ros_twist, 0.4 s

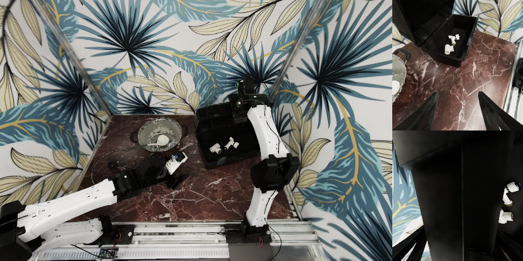R 513 -274 280, 65 0 -76, -74 -22 -64, 93. L 222 -11 193, 47 -66 -59, -82 -58 0, 71. Camera -39 -63 796, 62 -2 -78, -1 -100 1

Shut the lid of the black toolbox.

right_twist: {linear: {x: -0.100, y: -0.026, z: -0.011}, angular: {x: -0.03, y: 0.05, z: 0.02}}
right_gripper: {position: 0.093}
left_twist: {linear: {x: 0.000, y: 0.000, z: 0.000}, angular: {x: 0.00, y: 0.00, z: 0.00}}
left_gripper: {position: 0.071}
